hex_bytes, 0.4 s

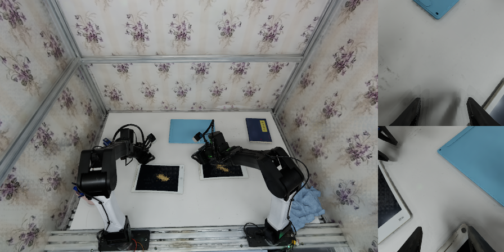R 54 828 513, -63 67 39, 63 15 76, 55. L -200 858 522, 47 80 37, 66 -5 -75, 55. Camera 882, 1 76 65, 100 -2 0

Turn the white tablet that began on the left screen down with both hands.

7CB6DF80B82275BB8A7296F87F26F376B76A49A715
